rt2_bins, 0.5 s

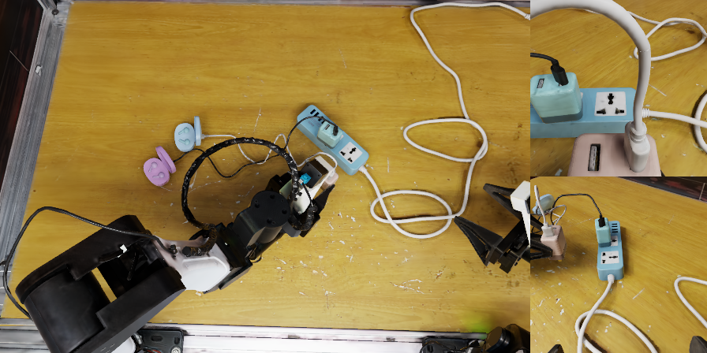R 228 -257 158, 67 66 -34, 70 -71 -1, 73. L 289 -25 80, 67 -66 -34, -70 -71 -1, 40. Camera 49 59 793, 33 2 -95, 3 -100 -1

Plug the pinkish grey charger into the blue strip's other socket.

0 128 128 128 128 128 128 60 130 127 128 128 128 128 176
